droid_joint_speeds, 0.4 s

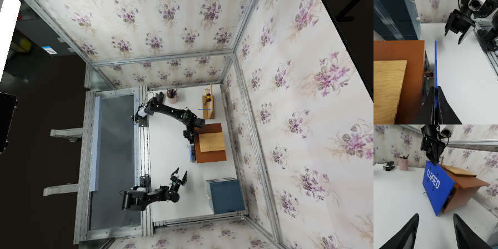R joints -10 91 20 52 -68 -31, 310 -196 143, 50 86 -11, 85 -47 24, 59. L joints -24 124 116 -60 45 58, 394 -6 197, -6 -76 -65, -100 5 3, 5. Camera 352 -168 1279, 3 27 -96, 99 -11 0

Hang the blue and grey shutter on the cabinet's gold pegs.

[0.00, 0.00, 0.00, 0.00, 0.00, 0.00, 0.33, 0.00, 0.01, 0.02, -0.01, 0.00, 0.00, 1.00]
